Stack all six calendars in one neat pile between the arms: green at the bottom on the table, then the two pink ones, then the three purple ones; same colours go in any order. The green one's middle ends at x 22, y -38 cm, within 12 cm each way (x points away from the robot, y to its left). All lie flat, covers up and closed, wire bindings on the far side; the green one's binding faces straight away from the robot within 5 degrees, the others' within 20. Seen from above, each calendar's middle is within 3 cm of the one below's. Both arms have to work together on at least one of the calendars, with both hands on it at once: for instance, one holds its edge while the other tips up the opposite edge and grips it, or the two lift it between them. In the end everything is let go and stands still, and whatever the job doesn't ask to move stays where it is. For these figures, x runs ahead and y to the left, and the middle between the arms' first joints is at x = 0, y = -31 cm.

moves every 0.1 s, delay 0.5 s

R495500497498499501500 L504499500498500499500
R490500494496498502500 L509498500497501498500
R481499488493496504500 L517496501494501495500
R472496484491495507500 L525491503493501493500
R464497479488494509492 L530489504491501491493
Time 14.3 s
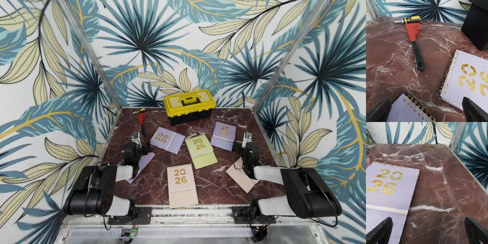C552 R596685353524543587597488480094 L435689351497546589599491508094

R461500477484494510492 L532492501488500490493
R467501480485495508500 L525498498487499491500
R468503477484495508500 L525501497486499491500
R467504474483495509500 L526501496485499490500
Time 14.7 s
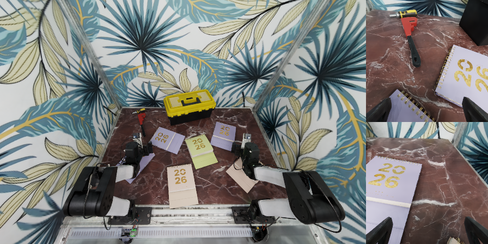C552 R595687351522547585597488481094 L437690350500550587599490506094

R469501477484495508500 L526499497487499491500
R467498477485495509492 L528499497486499491492
R465498475484495509492 L530503496485500490492
R467498476486495509495 L527505496485500491500
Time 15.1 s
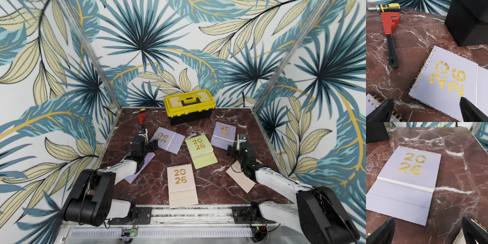C552 R582685345510559580599494491087 L449687352508557582598481503088

R466497476485495509495 L529507496484500491500
R466496475484495510495 L531507495483501490500
R467495478486495509500 L530505496485501491500
R466496476485495509500 L531505495485501490492
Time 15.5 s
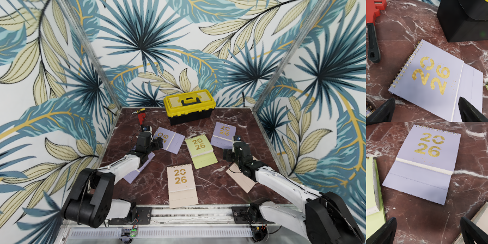C552 R572687338501572570600500498082 L458685353514564575596473505082

R464500473483495509500 L532505495484501490492
R467500476485495508500 L530505495485501491500
R465499475484495508492 L532504495485501490500
R464499474484495509492 L533505494484501490500
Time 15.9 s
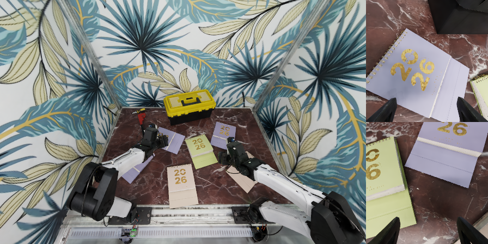C552 R562687331490581558599509505075 L467685353522572566594465507080

R466498477485495508500 L530505495486501491500
R465498476485494509495 L532505495485502490492
R463498475484494509495 L533505494484502490492
R465497477485494509500 L531504495485502491500
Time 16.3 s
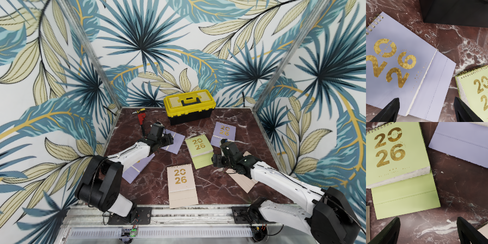C552 R551687323480587545598517509073 L477685354530577557590458510073

R463498475485494509500 L533505494485502490500
R463498475484494509500 L533506493484502490500
R464498476485494509500 L531506494485502491500
R467498479486495508493 L528505494486502492493
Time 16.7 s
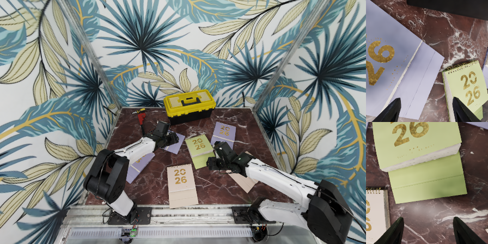C552 R541688317472591530596526512064 L487686354538580547586451513067

R471497481488495508493 L524504494487501493493
R474497484490496507500 L521504494489501494500
R476496487492496506500 L518504494490501495500
R479495491494497506500 L515504494491501496500
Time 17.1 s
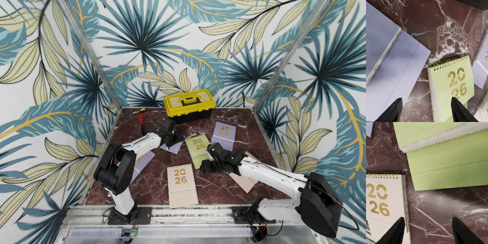C552 R531689310464592515593535513063 L496687354546580537582445517065

R481493493496497506500 L513503495492501496500
R483493495496498505500 L511503496493501497500
R483494495497497505500 L510503495493501497500
R483495495497497505500 L510503496493501497500
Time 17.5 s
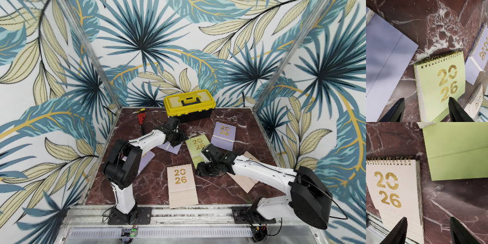C552 R524691304459591502590541512056 L503688354552580529578441521059

R484495495497497505500 L511503496494501497500
R485494496497498504500 L509503496494501498500
R488494498498498503500 L507503495495501499500
R490493499499498503500 L505502496496501499500
